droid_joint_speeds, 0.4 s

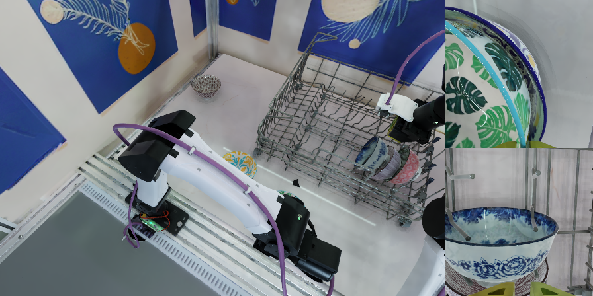R joints 12 128 140 -86 -12 -79, 462 -174 204, 22 27 -94, 97 3 24, 6. L joints -85 105 80 -64 -25 6, 102 -22 94, 41 4 -91, -91 0 -41, 3. Camera -119 -10 707, 48 31 -82, 54 -84 -1

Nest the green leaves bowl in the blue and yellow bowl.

[0.00, 0.00, 0.00, 0.00, 0.00, 0.00, 0.95, 0.00, 0.03, -0.07, 0.09, 0.00, 0.00, 1.00]
